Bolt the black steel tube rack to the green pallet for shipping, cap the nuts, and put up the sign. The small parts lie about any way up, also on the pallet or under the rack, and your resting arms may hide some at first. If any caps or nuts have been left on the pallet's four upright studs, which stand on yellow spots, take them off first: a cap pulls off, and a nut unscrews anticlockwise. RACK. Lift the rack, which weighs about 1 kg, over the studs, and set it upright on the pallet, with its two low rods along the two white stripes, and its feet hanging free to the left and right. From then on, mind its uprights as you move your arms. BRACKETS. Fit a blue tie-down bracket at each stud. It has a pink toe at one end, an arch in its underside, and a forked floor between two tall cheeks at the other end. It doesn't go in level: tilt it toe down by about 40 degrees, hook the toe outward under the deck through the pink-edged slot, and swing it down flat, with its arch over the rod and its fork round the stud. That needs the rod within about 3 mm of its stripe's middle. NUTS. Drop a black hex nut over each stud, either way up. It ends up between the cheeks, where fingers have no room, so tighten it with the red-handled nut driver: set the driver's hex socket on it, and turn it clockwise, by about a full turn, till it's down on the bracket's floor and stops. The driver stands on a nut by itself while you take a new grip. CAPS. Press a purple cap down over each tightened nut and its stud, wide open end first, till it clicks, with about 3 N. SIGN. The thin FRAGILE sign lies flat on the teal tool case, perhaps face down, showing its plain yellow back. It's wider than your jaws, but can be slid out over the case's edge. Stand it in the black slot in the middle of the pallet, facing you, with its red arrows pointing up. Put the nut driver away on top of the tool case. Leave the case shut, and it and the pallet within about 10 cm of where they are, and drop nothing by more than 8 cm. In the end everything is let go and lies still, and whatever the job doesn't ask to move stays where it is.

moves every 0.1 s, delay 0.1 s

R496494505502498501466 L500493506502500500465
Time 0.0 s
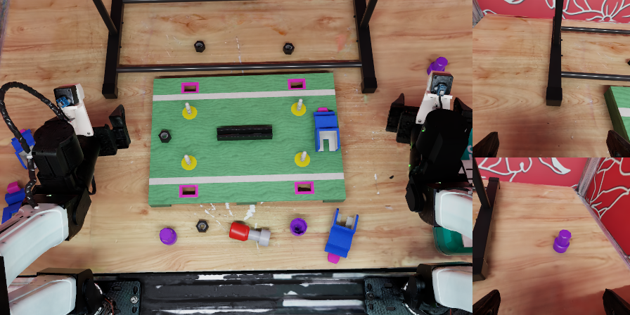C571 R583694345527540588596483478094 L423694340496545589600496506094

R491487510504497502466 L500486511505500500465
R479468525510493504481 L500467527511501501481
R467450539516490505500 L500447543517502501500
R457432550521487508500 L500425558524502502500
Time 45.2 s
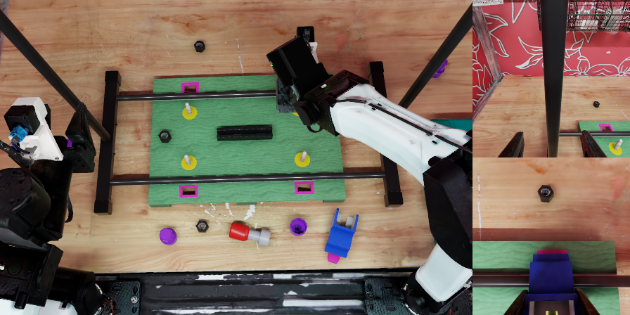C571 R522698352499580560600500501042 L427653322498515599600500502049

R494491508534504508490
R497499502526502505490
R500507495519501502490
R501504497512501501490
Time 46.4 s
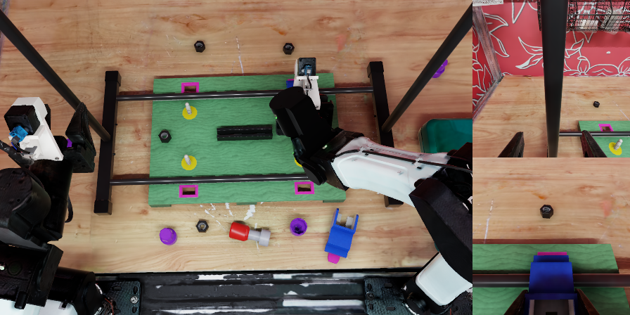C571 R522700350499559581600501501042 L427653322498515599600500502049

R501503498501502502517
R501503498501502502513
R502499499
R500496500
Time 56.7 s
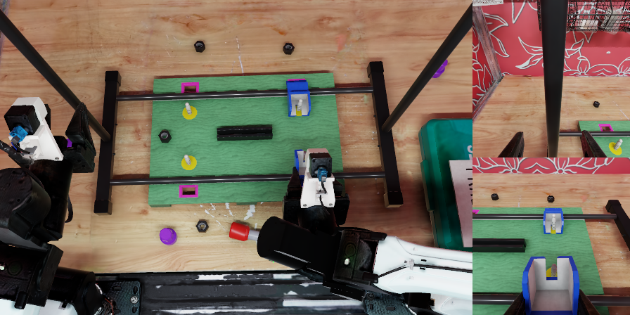C571 R523686307497545589600502502042 L427653322498515599600500502049

hold
hold
hold
hold
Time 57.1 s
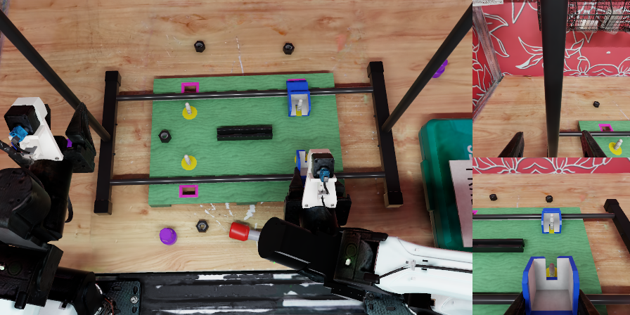C571 R524685306498545589600502502042 L427653322498515599600500502049

hold
R499501500501500501490
R499503500
R499506500
R499509501
R500512501
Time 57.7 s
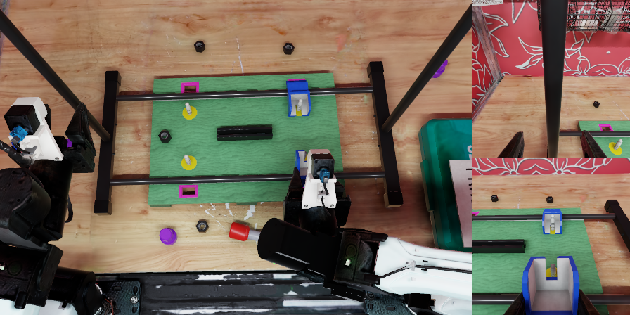C571 R523685306497544590600504502042 L427653322498515599600500502049

R501515500
R502513500
R502510500
R501509499
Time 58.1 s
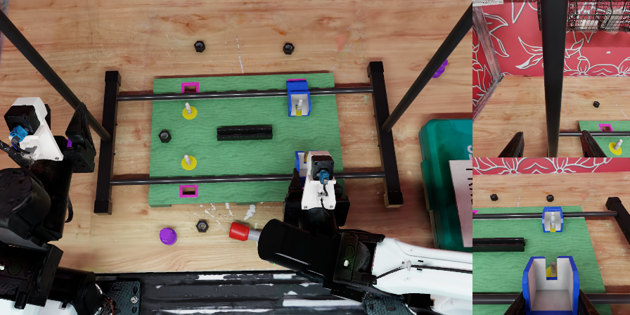C571 R523687306497544590600504502042 L427653322498515599600500502049

R501510497
R501512496
R502514496
R503515497
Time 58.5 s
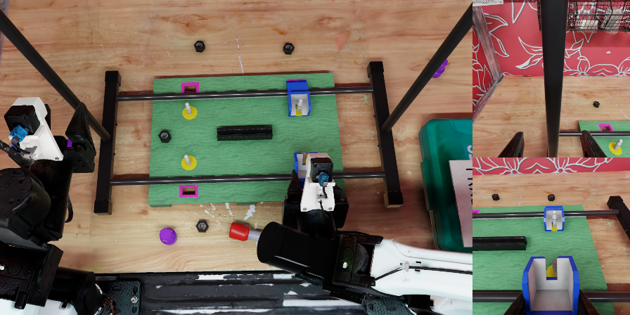C571 R523688305496544590600504502042 L427653322498515599600500502049

R503515498
R503512499
R502511499
R502509499
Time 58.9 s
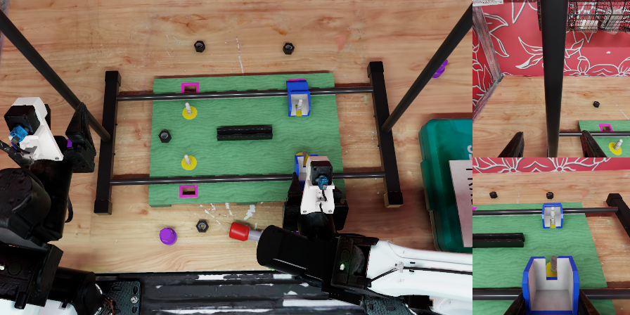C571 R523690305497543590600504501042 L427653322498515599600500502049

R501508499
R501508499
R502508499
R501507499
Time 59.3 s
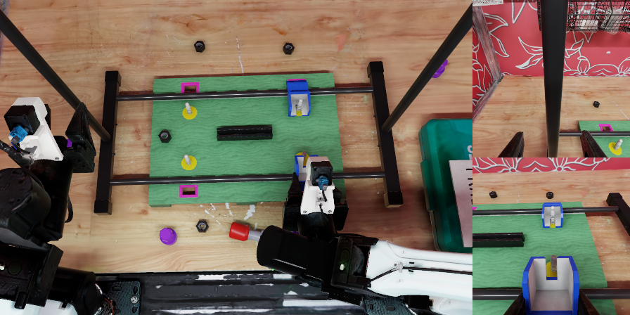C571 R523690305497544590600504501042 L427653322498515599600500502049

R501505499
R499502500
R500501500
R498506500491498500490
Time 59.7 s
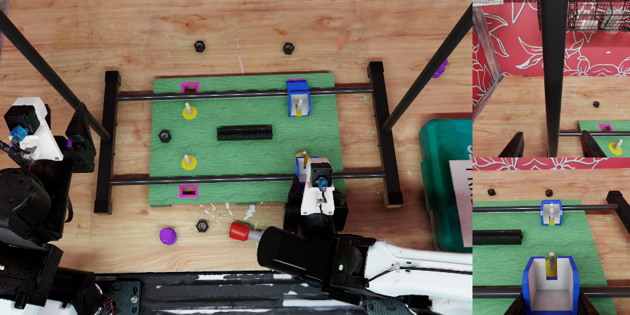C571 R523691305497544590600503501042 L427653322498515599600500502049

R497511500483497499490
R497512502476496499490
R497513503471496498490
R497514503469495498490
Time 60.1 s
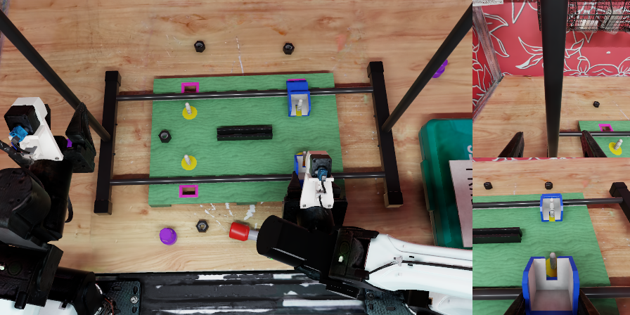C571 R523692307498555583600505500042 L427653322498515599600500502049

R497515501468494498490
R497515500469494498490
R497515498469494498490
R497515497469494498490
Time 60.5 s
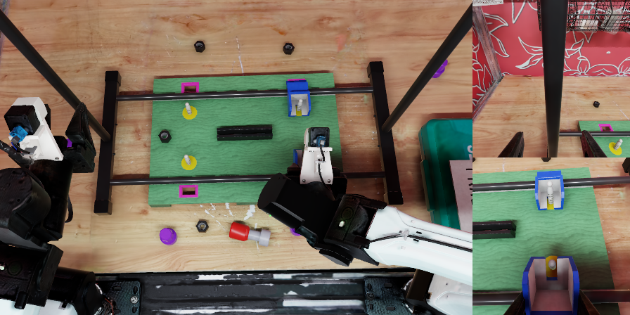C571 R523694311498572569600504498042 L427653322498515599600500502049

R498515496468495499490
R498515495468495499490
R499515494469495500490
R499515495470495500490
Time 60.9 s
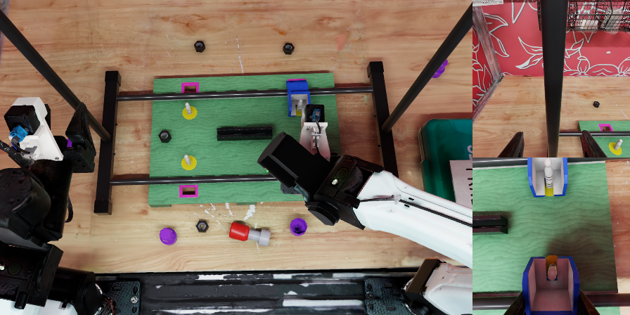C571 R523696314499587549600502497042 L427653322498515599600500502049

R500514495471496500490
R500513497474496500490
R500511500478497500490
R499509499485497500490
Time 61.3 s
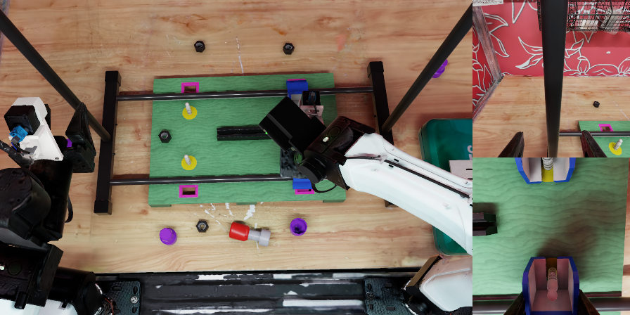C571 R523699316500597525600501497042 L427653322498515599600500502049

R499506497491497500490
R500504497495498500490
R500504497495498501490
R500504497495498501490
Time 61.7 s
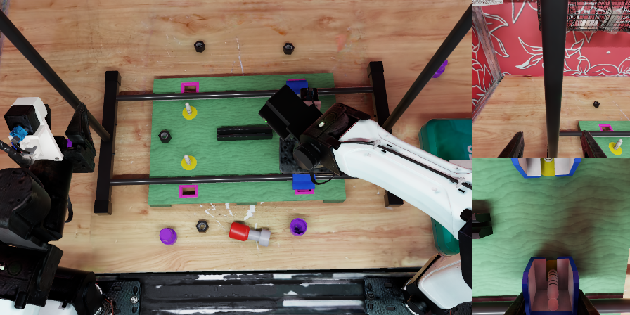C571 R523699316500598521600500498042 L427653322498515599600500502049

R500504497495498501490
R500503497496498500490
R500503497497499500490
R499504497497499500490
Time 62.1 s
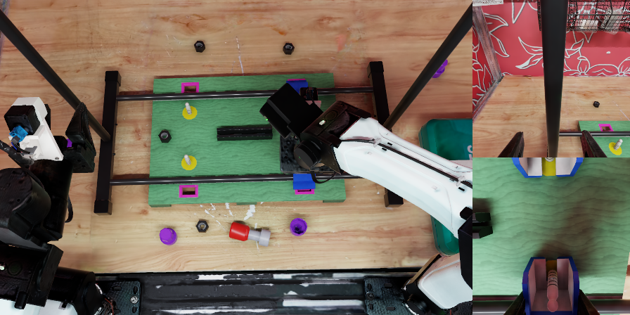C571 R523699316500598519600500499042 L427653322498515599600500502049

R499504497497499500490
R500504497497499500517 L499516493490501501516
R499503497497499500516 L498532485481502503516
R499503497497500501512 L490543472470500504509
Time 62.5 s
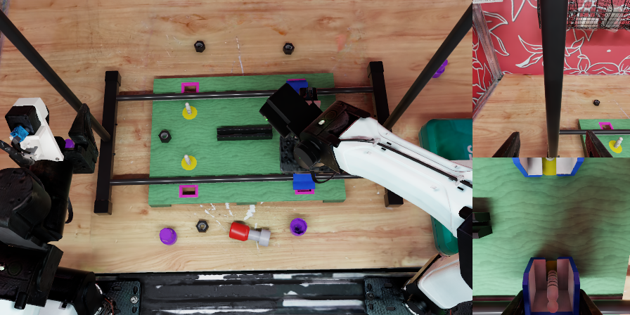C571 R523701316501598518600499500057 L427656321498520598600501502064

R499498498 L482546463463498504500
R502486495498500501500 L469542467458490500500
R505476492498500499500 L461541473455484496500
R502465494500500500500 L457543485452480492500
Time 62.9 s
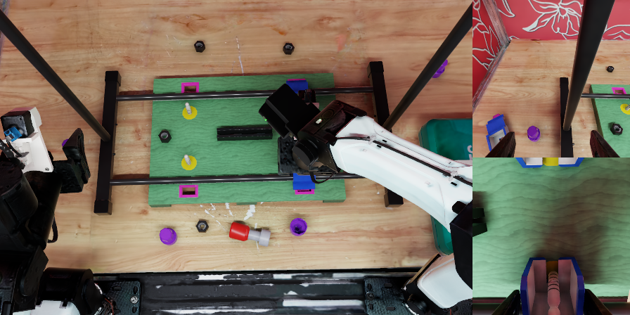C571 R523701315501599515600499500057 L417664314488551585599504512064

R499458497502500502500 L457543493452478488500
R499467498502500502500 L458541500456478485500
R501479496 L458537505460477483500
R503490494 L457537509466477482500
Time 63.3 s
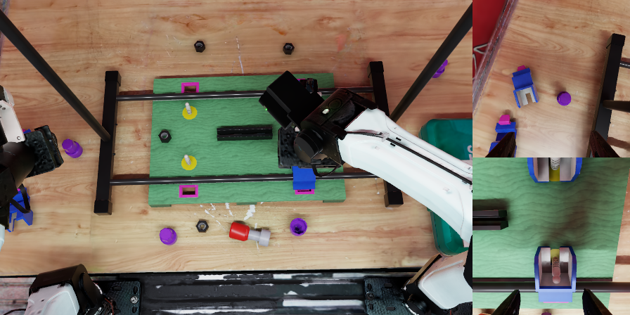C571 R522692316499599517600501500057 L403676316479584551594503533064

R503493495 L456536512470477482500
R502493497 L465539510478482486500
R501493497 L475543507484487489500
R500493498 L491538498490493492500
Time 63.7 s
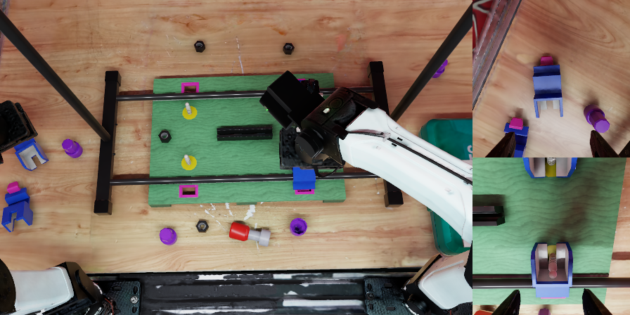C571 R523692314500599516600500500057 L387691322487598517585502553064

R500494499 L497530497494496495500
R499496500 L500517497498497497500
R499498501 L502513494497498497500
L503511493496498497500
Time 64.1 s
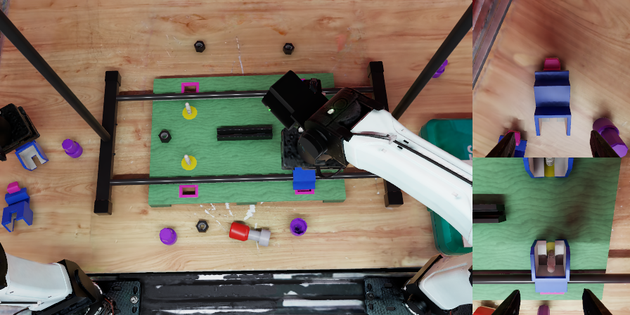C571 R523690314499599516600501500057 L386696323488598515584502554064

L503509492496498497500
L503510491496498497500
L503510491496498496500
L503509491496498497500
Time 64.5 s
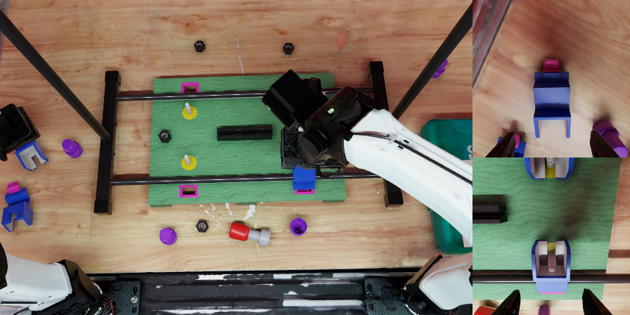C571 R523690314499599517600501500057 L386697323488598515584501555064

L502506493497498497500
L502503495
L501500497
L501500498
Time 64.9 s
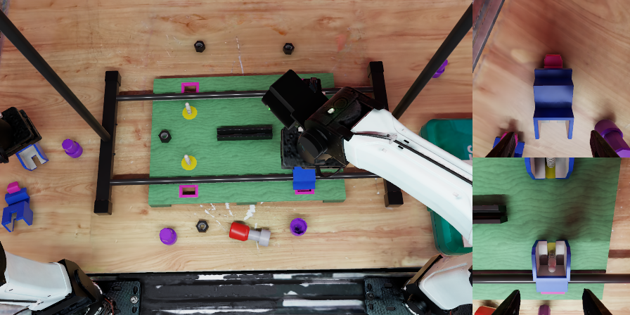C571 R523690314499599517600501500057 L386698322490599514583501556064

L501500498
hold
hold
hold
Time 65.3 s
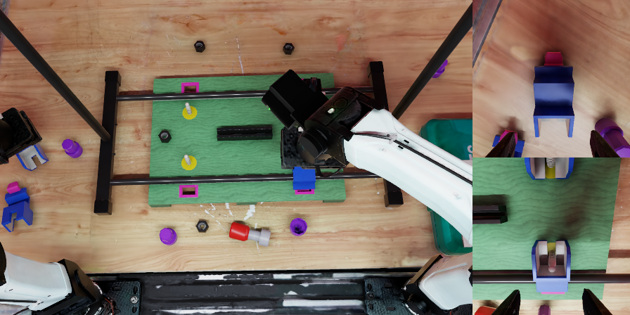C571 R523690314499599517600501500057 L386698322491599513583501556064

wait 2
L499506503
L499513504501500501500
L499521505
L498525505
L497522506
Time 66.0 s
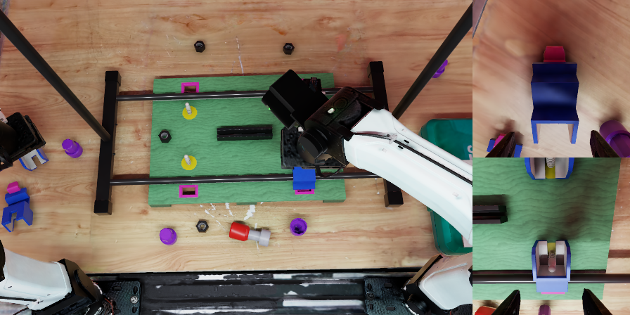C571 R523690314499599517600501500057 L387704320492599510582501557064

L497518507502500502500
L496510507503500502500
L496504507503500502500
L497501506503500502500
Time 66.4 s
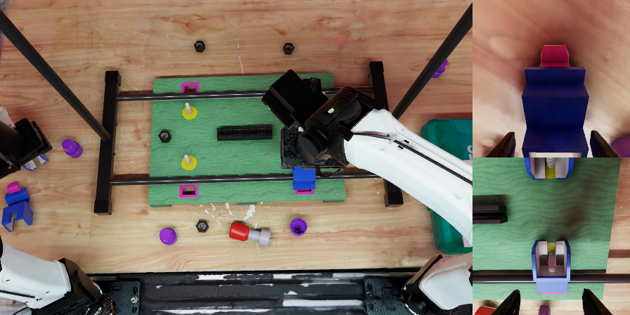C571 R523690314499599517600501500057 L387709321492599510582501557064

L497500505
L498500504
L498500503
L499500502501500501465
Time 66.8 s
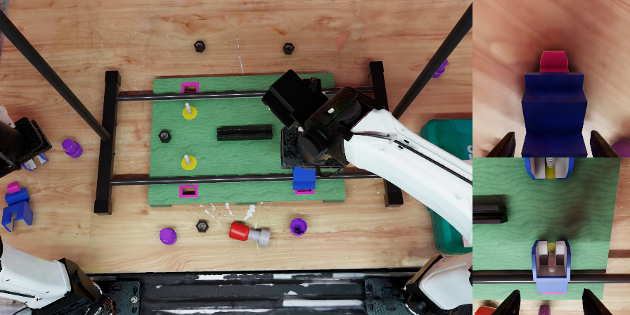C571 R523690314499599517600501500057 L387709322491599511582501557064

L499500501501500501465
L500500501500500501481
L500500501500500501489
L500499501500500501488
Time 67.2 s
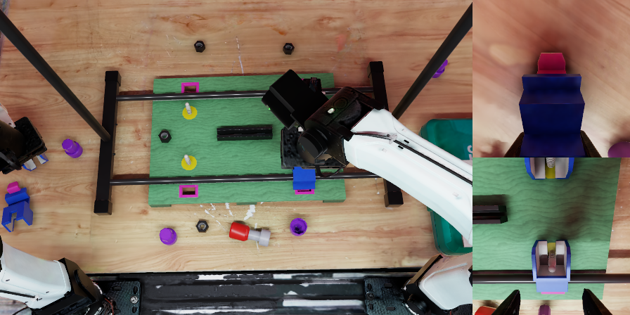C571 R523690314499599517600501500057 L387709322491599512582500557042

L500499501500500501488
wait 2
L499495500
L499491499
L493491503
L486491508
L479490513
L474491516
L474493515
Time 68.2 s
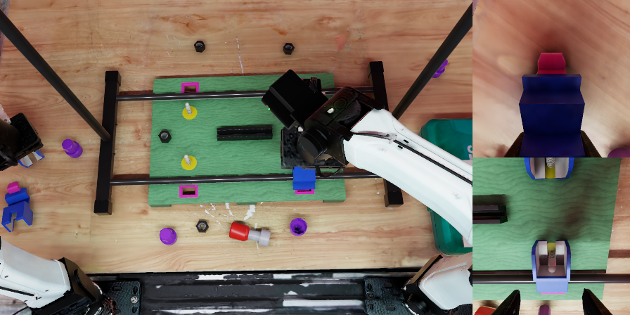C571 R523690314499599517600501500057 L384708324491599512581500558042

L476493513
L484497509
L490500505
L496500502
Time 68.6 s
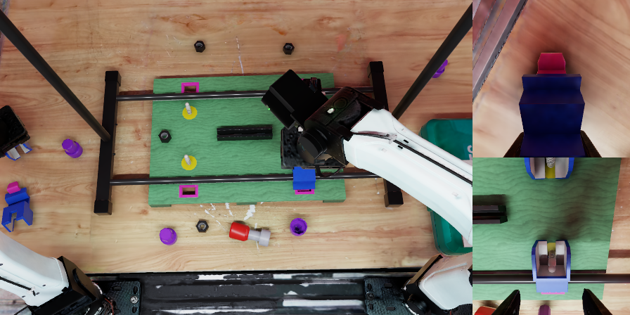C571 R523690314499599517600501500057 L377709327490599512581501559042

L496498503
L497498502
L497498501
L497498501
L497498501
L497498501
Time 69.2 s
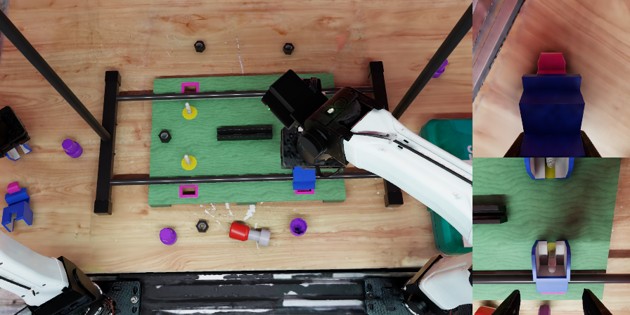C571 R523690314499599517600501500057 L377709327490599512582501558042

L497498502
L498498502
L500498502
L501498501
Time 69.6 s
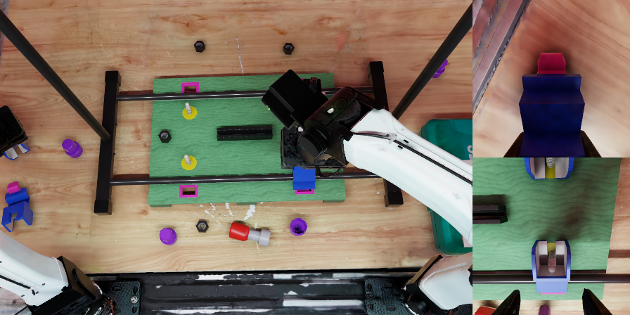C571 R523690314499599517600501500057 L376709328490599512582501557042

L501498501
L501498501
L501498501
L501498501501500500520
L500498501501500500520
L500498501501500500515
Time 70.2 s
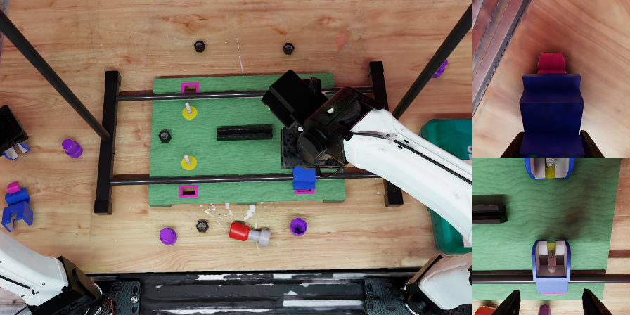C571 R523690314499599517600501500057 L376709328490599512582501557053

L500499500
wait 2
L503491496499500499500
L505482492498500498500
L503467496501500500500
L499456502504500503500
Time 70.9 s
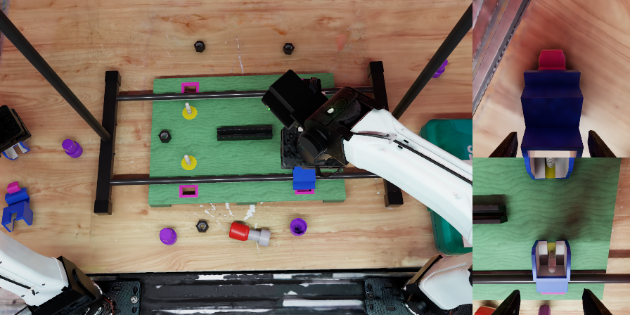C571 R523690314499599517600501500057 L376705327491599511582501557060

L494455510519500513505
L491460516532500521505
L498469507541500527500
L499471505546500531500
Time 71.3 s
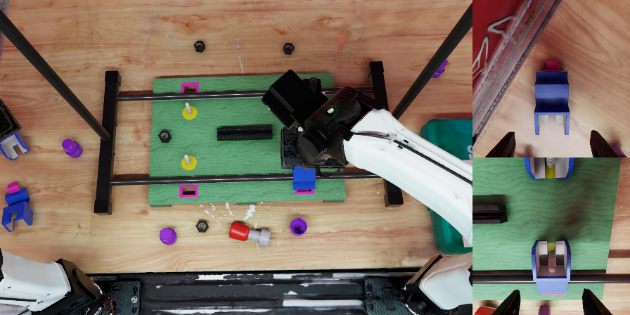C571 R523690314499599517600501500057 L376694328480593530582500557064

L500474501547499532500
L501471500548499533500
L499478502540499527500
L497485503532499522500
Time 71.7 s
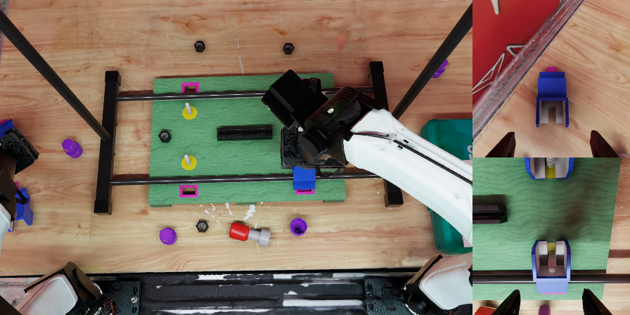C571 R523690314499599517600501500057 L381694321459568561582499557064

L493499509518499513500
L493514510507499506500
L493510510503500504500
L495503506503500504500
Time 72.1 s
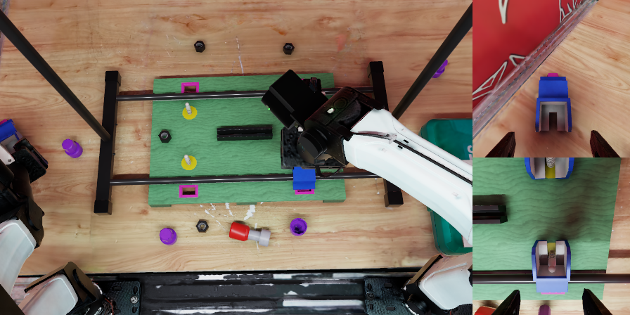C571 R523690314499599517600501500057 L380701321453557568582499557064

L497493504505500505500
L499494503504500504500
L500497501502500503500
hold
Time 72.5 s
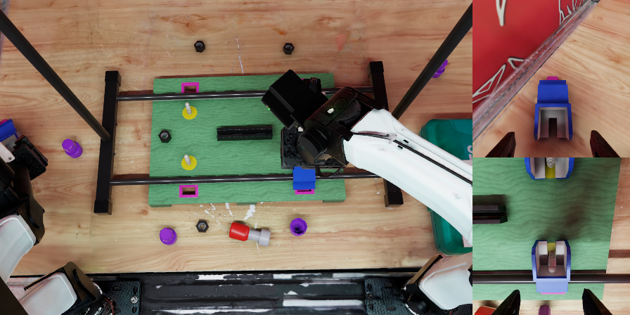C571 R523690314499599517600501500057 L379699322452554570582499557064

hold
hold
hold
hold
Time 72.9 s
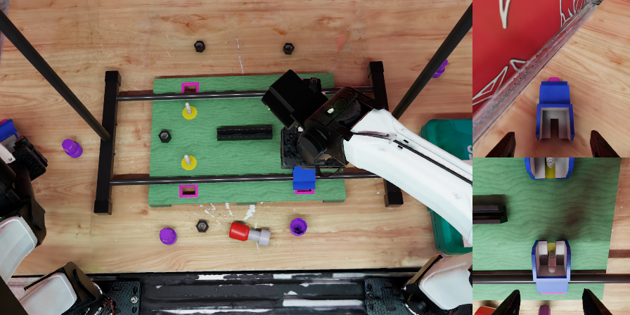C571 R523690314499599517600501500057 L379699322451552570582500557064

hold
hold
L501502499
L497502506502500500500
L493502512504500501500
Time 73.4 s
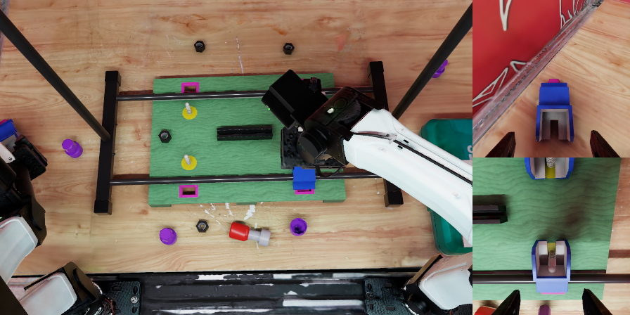C571 R523690314499599517600501500057 L379699322451551570582501557064

L491506516503500501500
L489505519504500502500
L488504520504500502500
L487502521505500502500
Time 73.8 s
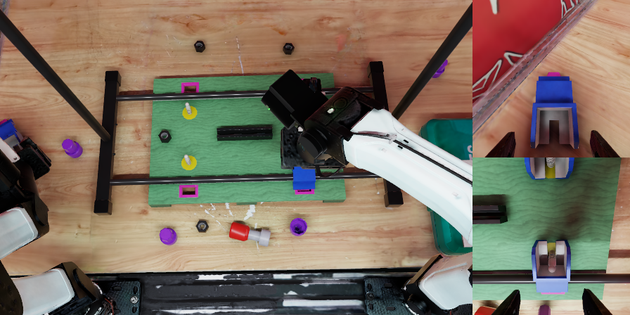C571 R523690314499599517600501500057 L378707324452555568582501558064

L487499520505500502500
L488499518504500502500
L491495515504501502500
L493492512504501502500
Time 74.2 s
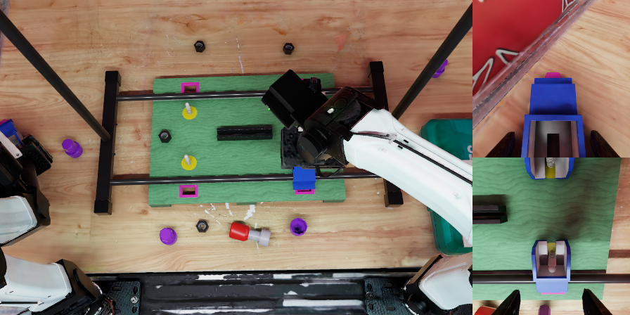C571 R523690314499599517600501500057 L376710328451555568582501557064

L495490509504501501465
L495491508504500501465
L495492507503500501481
L495493507503500501489
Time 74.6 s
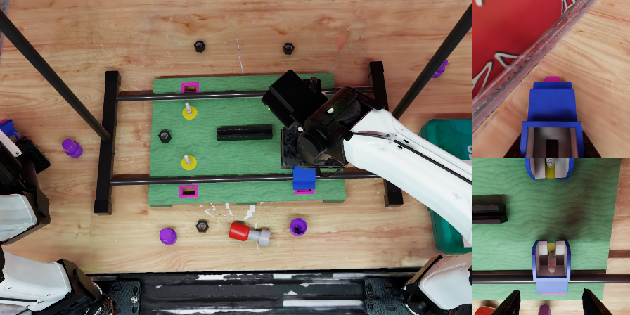C571 R523690314499599517600501500057 L376710328451554569582501557042

L496493507503500500489
L496493505503500500489
L497495503
L499497501
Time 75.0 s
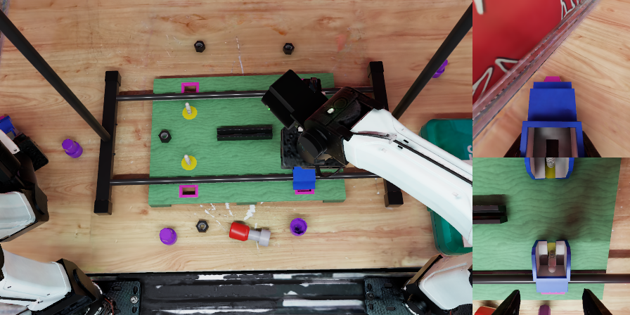C571 R523690314499599517600501500057 L375709329451553569582501557042

L503498496497500498490
L506498491492500495490
L512490484488501495490
L518484478485502495490
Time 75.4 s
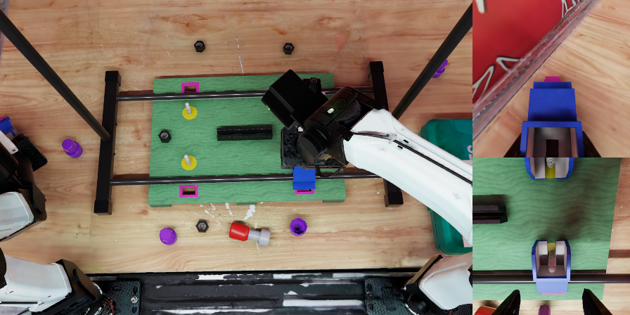C571 R523690314499599517600501500057 L375706329452555568582501557042

L537487463479507497490
L554495449472513498490
L569499441469521502490
L572501436468526506490
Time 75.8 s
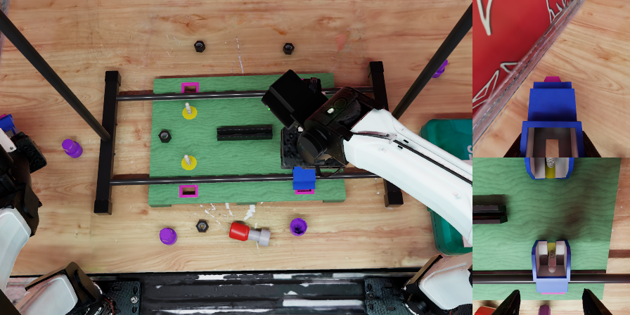C571 R523690314499599517600501500057 L388693322459560568588507546042

L568503438469529507490
L561503441471530508490
L557500445469533508490
L558496447467536508490
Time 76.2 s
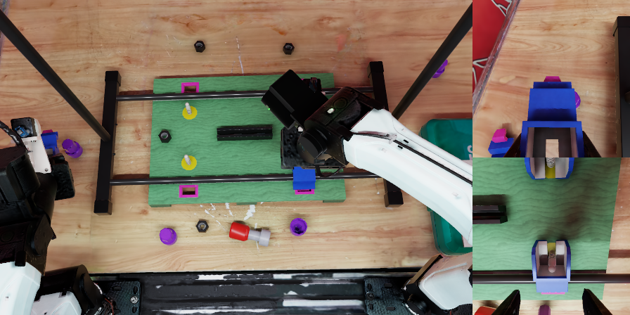C571 R523690314499599517600501500057 L410686310478569569597520511042

L559491462462535507490
L558489474458533507490
L552493493457522507490
L547495503460512506490
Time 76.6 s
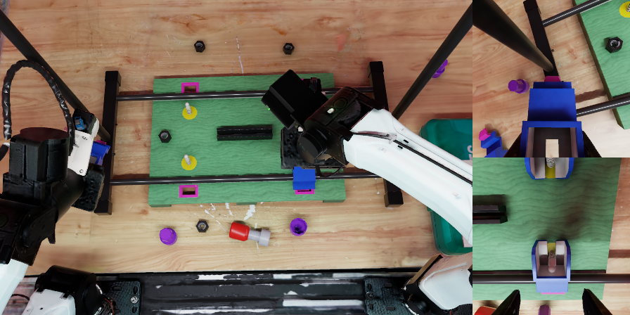C571 R523690314499599517600501500057 L432678308498588547592521466042

L543496515465499505490
L540494521469489505490
L537495533474480503490
L534499540478474503490
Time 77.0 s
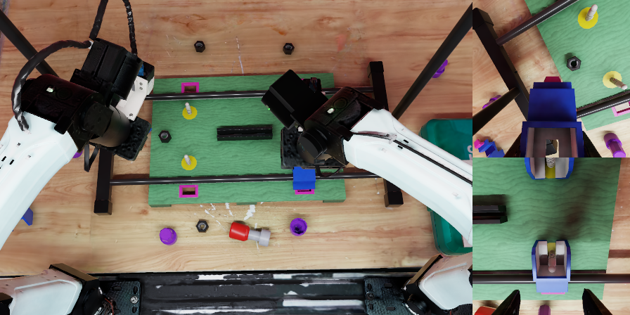C571 R523690314499599517600501500057 L449676325496598520592511462042

L531503542483472500490
L530505541486471499490
L526509534489474497490
L525512530491477496490
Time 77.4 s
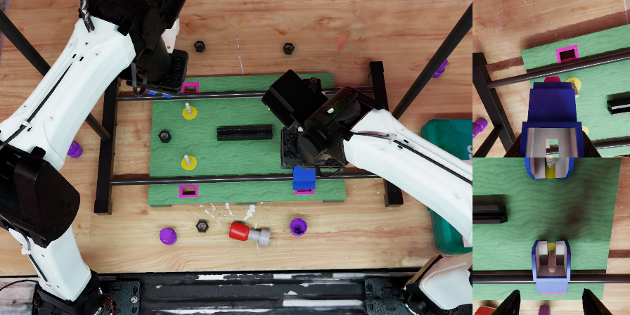C571 R523690314499599517600501500057 L463677349498599514599503487042

L516520513491483497490
L510524501491488499490
L502524488491492501490
L499522486492495502490
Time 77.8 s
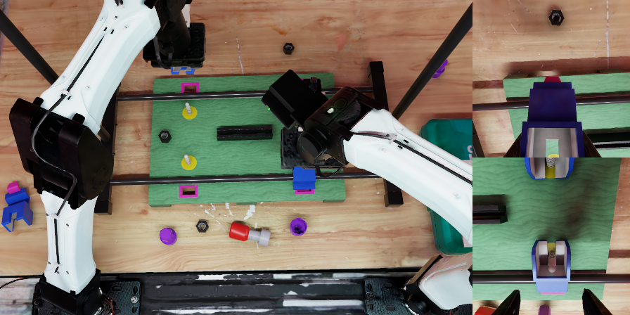C571 R523690314499599517600501500057 L468682357502599513600498500042

L497522484492497503490
L495521483492498504490
L495514484493499504490
L495510484493499503490
